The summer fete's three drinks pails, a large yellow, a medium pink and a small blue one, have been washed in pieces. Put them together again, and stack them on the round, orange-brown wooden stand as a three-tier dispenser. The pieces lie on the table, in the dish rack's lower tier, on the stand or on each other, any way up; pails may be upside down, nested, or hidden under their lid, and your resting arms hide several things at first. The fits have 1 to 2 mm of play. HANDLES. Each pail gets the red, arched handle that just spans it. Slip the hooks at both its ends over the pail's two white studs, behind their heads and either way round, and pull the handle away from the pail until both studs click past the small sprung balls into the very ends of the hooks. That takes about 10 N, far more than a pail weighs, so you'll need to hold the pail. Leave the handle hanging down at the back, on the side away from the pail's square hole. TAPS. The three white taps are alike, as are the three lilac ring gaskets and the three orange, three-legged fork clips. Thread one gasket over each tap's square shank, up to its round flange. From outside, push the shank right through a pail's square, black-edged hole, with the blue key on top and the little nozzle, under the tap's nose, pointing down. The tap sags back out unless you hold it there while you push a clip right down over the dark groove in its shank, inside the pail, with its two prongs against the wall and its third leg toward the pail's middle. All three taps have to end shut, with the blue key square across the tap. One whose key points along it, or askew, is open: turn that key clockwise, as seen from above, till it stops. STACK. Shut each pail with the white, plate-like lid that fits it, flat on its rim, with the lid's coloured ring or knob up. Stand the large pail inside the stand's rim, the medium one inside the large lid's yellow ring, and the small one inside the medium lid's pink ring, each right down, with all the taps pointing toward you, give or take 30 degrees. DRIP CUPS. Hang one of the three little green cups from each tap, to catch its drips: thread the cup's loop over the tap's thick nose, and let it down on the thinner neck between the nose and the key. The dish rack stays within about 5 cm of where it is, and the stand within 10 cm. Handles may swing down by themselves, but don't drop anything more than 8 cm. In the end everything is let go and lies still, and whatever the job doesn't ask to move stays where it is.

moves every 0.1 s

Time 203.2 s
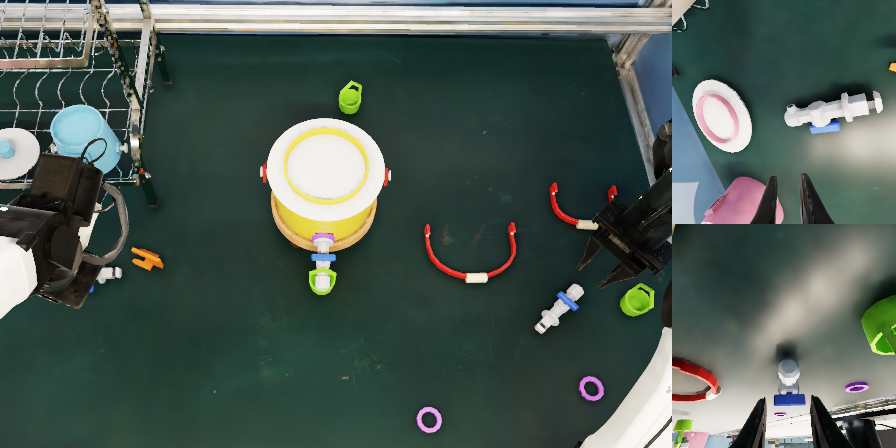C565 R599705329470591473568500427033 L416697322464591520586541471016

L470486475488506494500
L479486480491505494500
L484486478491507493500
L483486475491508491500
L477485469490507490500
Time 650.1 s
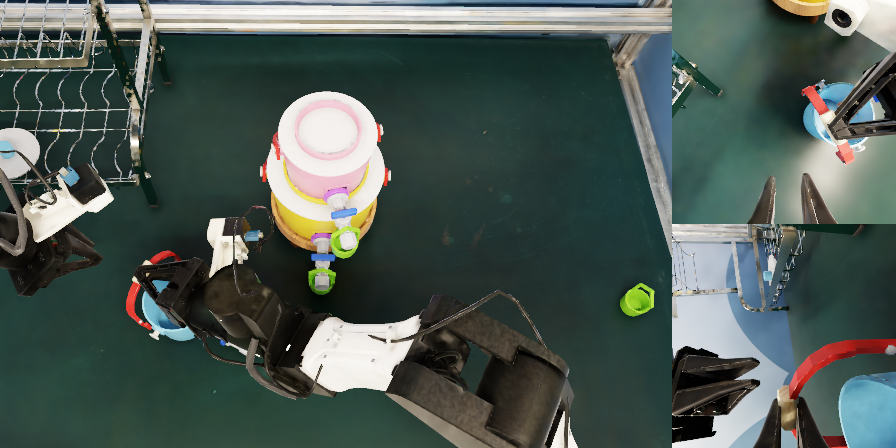C565 R448690321414525544522597488012 L435684325551583523554490416019

R504518496
R504519496
R504516496
R503512497
R503510497
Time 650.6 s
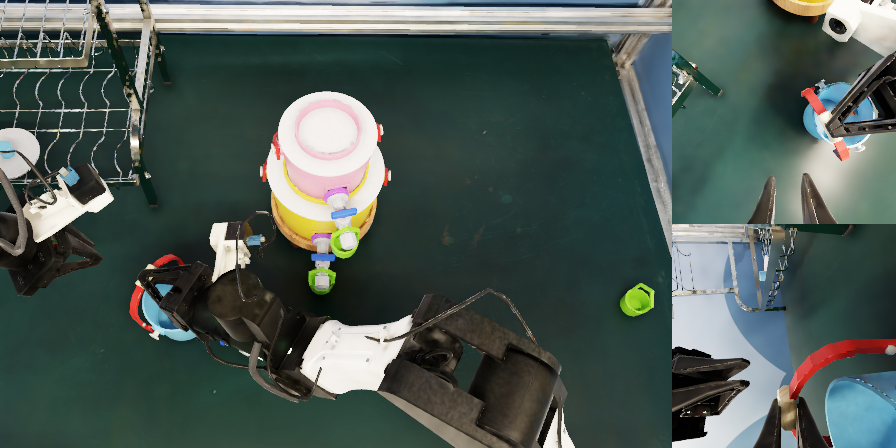C565 R448692321414525544522597488012 L435684325551583523554490416019

R503510497
R503511497
R503511497
R502510497
R501506498
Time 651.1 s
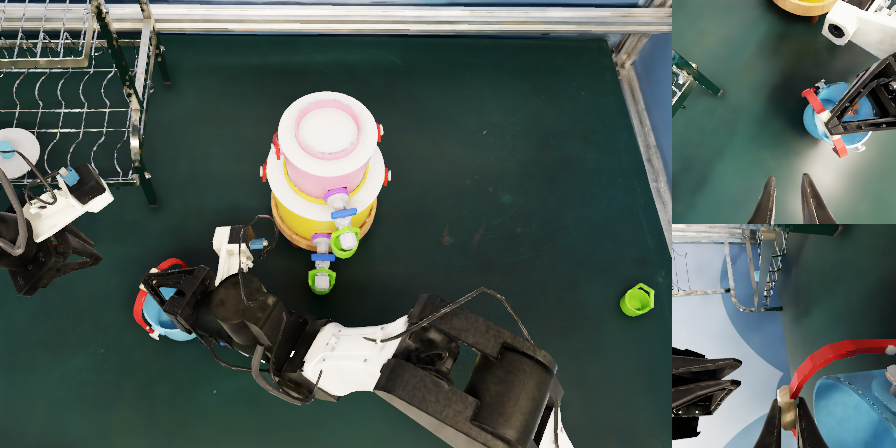C565 R449694321414526544523597488012 L435684325551583523554490416019

hold
hold
hold
hold
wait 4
R503502500501504499490
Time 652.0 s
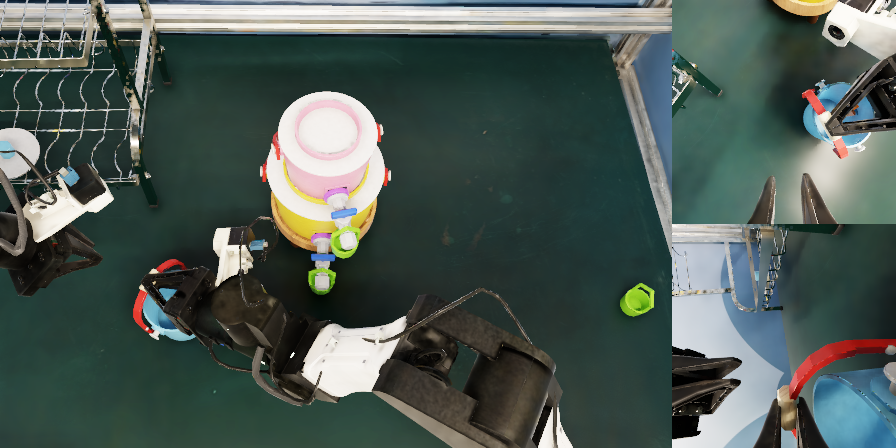C565 R449694320414525545522597488012 L435684325551583523554490416019

R505504500502507499490
R507502499502509498490
R508498499502510499490
R507496502502508500490
R506495502501505500490
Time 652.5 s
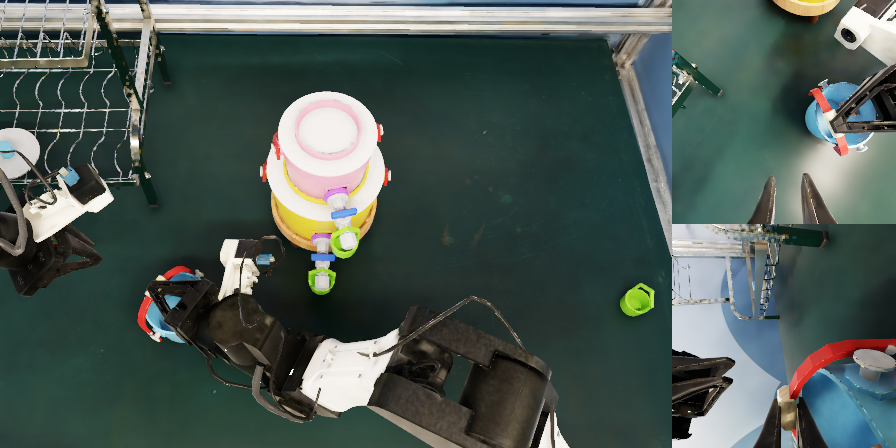C565 R451696319418526552523597488012 L435684325551583523554490416019

R503495500501504500490
R501495498501503500490
R501495498
R501495498
R502494498499497500490
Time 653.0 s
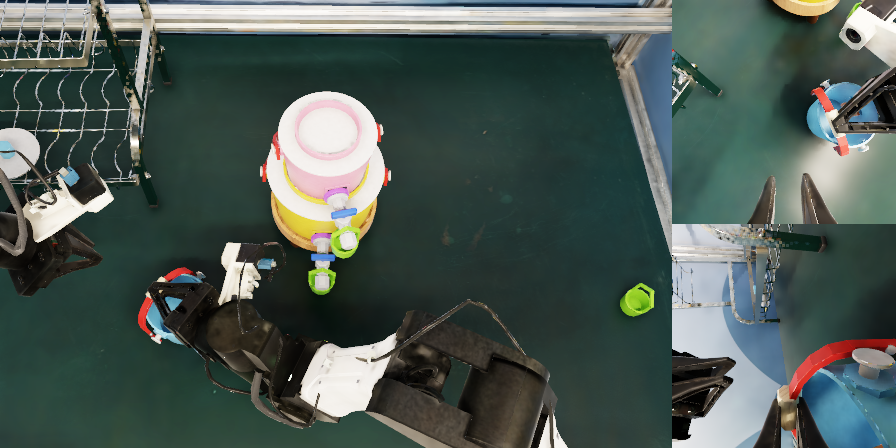C565 R451696319420525555523597488012 L435684325551583523554490416019

R504493496498493501490
R505492495498490501490
R506491493497488501490
R507491497498490501490
R508490500499491501490
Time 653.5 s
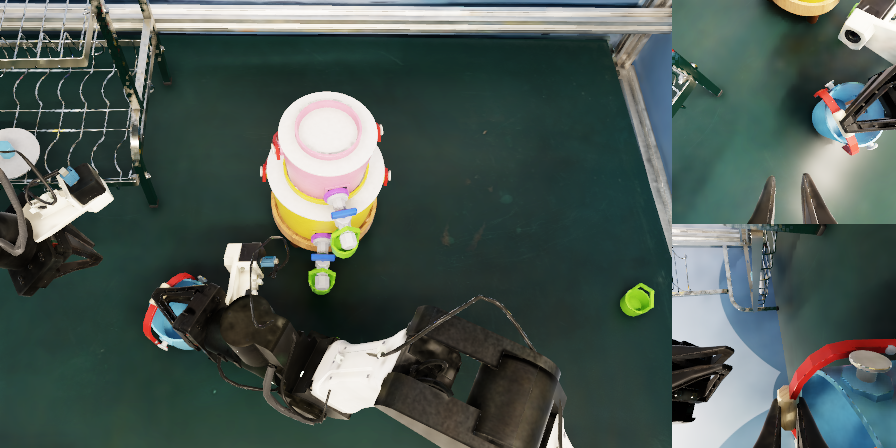C565 R453696316415526546522597487012 L435684325551583523554490416019

R506490501500494500490
R504489501500496500490
R503489501
R503489502
R503490502
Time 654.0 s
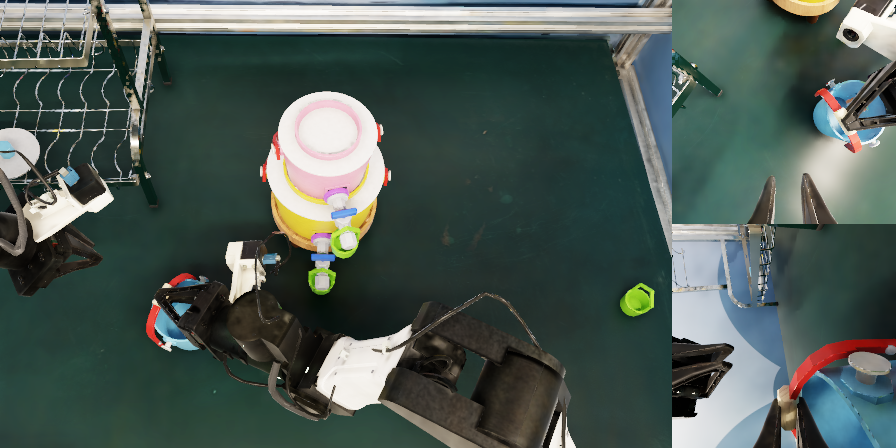C565 R453696316414526543522597487012 L435684325551583523554490416019

R503490503
R502490503
R501492502
R500495501
hold
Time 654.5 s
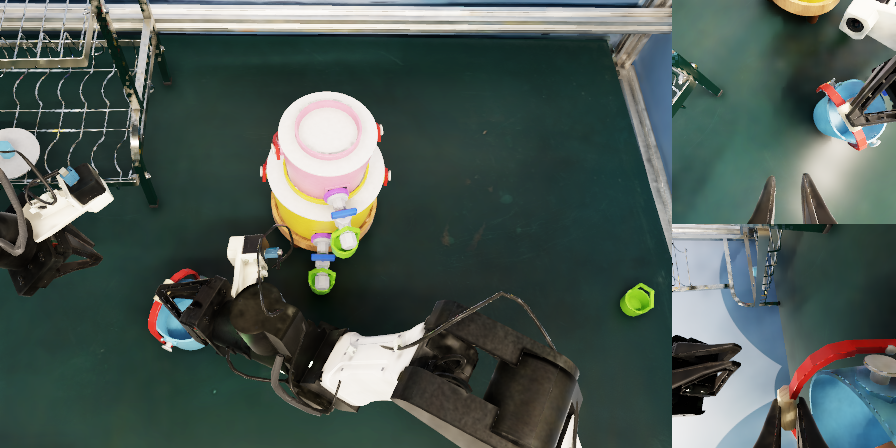C565 R454694317413526542523597487012 L435684325551583523554490416019

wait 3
R498500499501498501490
R498502497502496501490
R498502498502496501490
R498502499502497501490
R500502499502501501490
